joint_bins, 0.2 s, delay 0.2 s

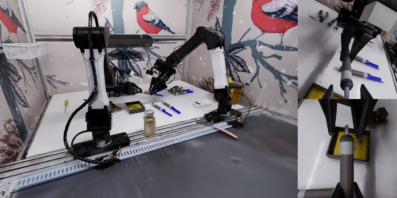R joints 27 106 66 -30 -45 -62, 288 -23 88, -11 75 -66, 99 14 0, 18. L joints -18 93 33 24 59 10, 276 63 111, 12 -94 -32, -90 -24 37, 38. Camera -511 336 390, 85 -37 -37, -40 -92 0

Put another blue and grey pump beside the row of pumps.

128 128 128 128 128 128 0 127 131 129 131 127 126 92
